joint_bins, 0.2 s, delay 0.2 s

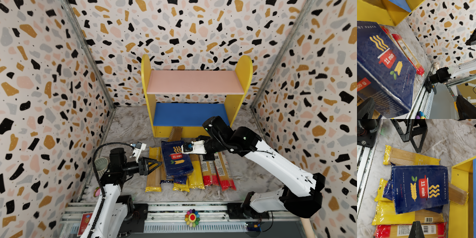R joints 50 79 90 -65 -16 -46, 181 -13 287, 16 61 -78, 95 11 28, 0. L joints 4 41 22 -20 73 -17, 180 157 188, 30 -93 -19, -50 -32 80, 95. Camera -126 59 880, 65 -2 -76, -1 -100 1

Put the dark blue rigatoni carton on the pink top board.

128 128 128 128 128 128 0 130 136 124 130 126 111 255
